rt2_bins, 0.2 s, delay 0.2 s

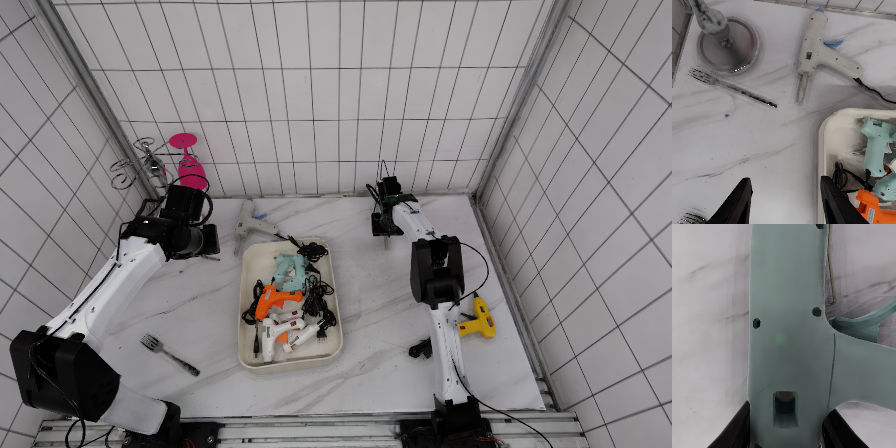R 576 -224 20, 41 1 -91, 2 -100 0, 45. L 383 259 214, 55 9 -83, 17 -99 0, 51. Camera -134 -61 891, 65 0 -76, -1 -100 -1

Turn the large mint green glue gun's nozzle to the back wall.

0 124 128 144 128 128 128 65 128 128 128 128 128 128 114
